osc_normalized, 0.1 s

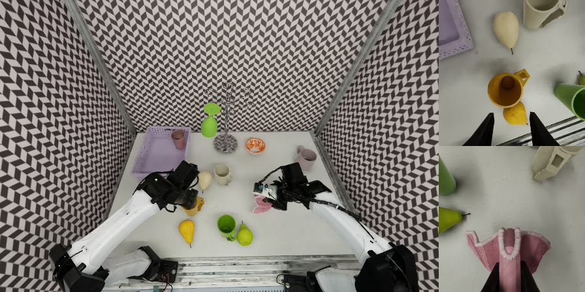R 281 -126 137, 23 46 -86, 97 -10 21, 18. L 228 183 194, 36 -10 -93, -24 -97 1, 42. Camera -69 44 879, 63 5 -77, 9 -100 1

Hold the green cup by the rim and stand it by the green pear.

[0.020, 0.003, -0.102, -0.149, 0.094, -0.033, 1.00, 0.001, -0.002, -0.003, -0.001, 0.002, 0.003, 0.11]
